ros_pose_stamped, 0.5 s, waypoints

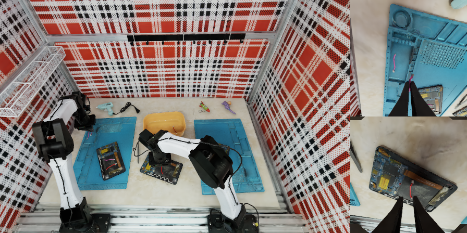R 249 6 47, 5 6 -100, 12 -99 -6, 19. L 448 404 72, 7 1 -100, 25 -97 1, 2. Camera -135 -86 873, 65 2 -76, 1 -100 -2
right_pose: {position: {x: 0.2493, y: 0.0056, z: 0.0470}, orientation: {x: -0.998, y: -0.057, z: -0.025, w: 0.030}}
right_gripper: {position: 0.0194}
left_pose: {position: {x: 0.4485, y: 0.4044, z: 0.0717}, orientation: {x: -0.992, y: -0.124, z: -0.034, w: 0.001}}
left_gripper: {position: 0.0023}

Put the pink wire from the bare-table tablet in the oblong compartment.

right_pose: {position: {x: 0.2485, y: 0.0035, z: 0.0450}, orientation: {x: -0.998, y: -0.057, z: -0.022, w: 0.026}}
right_gripper: {position: 0.0207}
left_pose: {position: {x: 0.4598, y: 0.4250, z: 0.0266}, orientation: {x: -0.994, y: -0.105, z: -0.010, w: 0.004}}
left_gripper: {position: 0.0000}
